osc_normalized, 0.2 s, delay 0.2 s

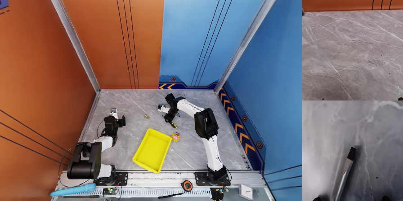R 423 -79 15, 9 17 -98, 86 -51 -1, 63. L 380 320 101, 91 11 -40, 8 -99 -7, 95. Camera -120 64 882, 64 0 -76, 0 -100 0

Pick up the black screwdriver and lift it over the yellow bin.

[-0.189, -0.109, 0.088, -0.003, 0.005, -0.166, -0.32, 0.000, 0.000, 0.000, 0.000, 0.000, 0.000, -1.00]
